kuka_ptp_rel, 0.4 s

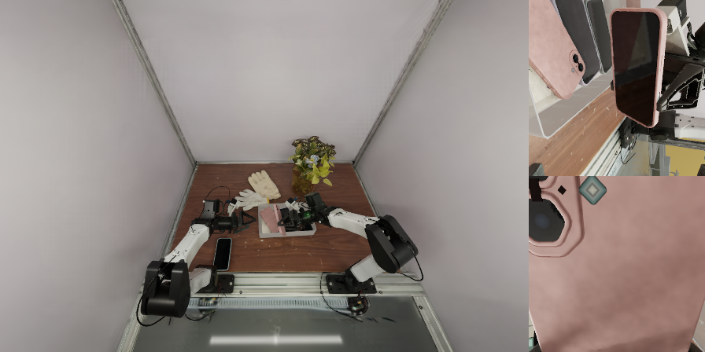R joints 27 90 44 -7 -60 34, 221 -19 123, -15 90 -40, 18 -37 -91, 74. L joints -4 66 33 -24 66 -25, 218 137 156, 16 -92 -35, -11 -37 92, 94. Camera -132 59 893, 65 1 -76, 0 -100 -1

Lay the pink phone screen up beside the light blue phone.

R: PTP_REL {A1 2.17, A2 5.23, A3 -9.70, A4 45.98, A5 -1.59, A6 28.30}
R: GRIP(56.3)
L: PTP_REL {A1 -4.48, A2 8.20, A3 -8.33, A4 45.19, A5 -0.78, A6 -30.30}
L: GRIP(94.4)
